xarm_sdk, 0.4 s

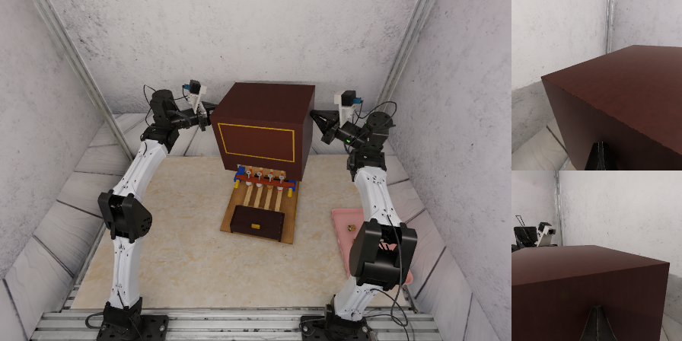R 477 -242 458, 62 78 13, 78 -63 3, 0. L 561 46 419, 40 -92 1, -92 -40 4, 0. Camera -129 -73 881, 67 1 -74, 0 -100 -1
right.set_servo_cartesian([477.0, -242.3, 458.2, 13.3, -82.6, -142.0])
right.set_gripper_position(0)
left.set_servo_cartesian([561.1, 45.8, 419.5, 81.1, -87.8, 32.3])
left.set_gripper_position(0)

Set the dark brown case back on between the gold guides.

right.set_servo_cartesian([490.4, -250.9, 439.3, -16.1, -83.9, -114.2])
left.set_servo_cartesian([553.1, 31.9, 431.0, 1.6, -88.5, 111.3])
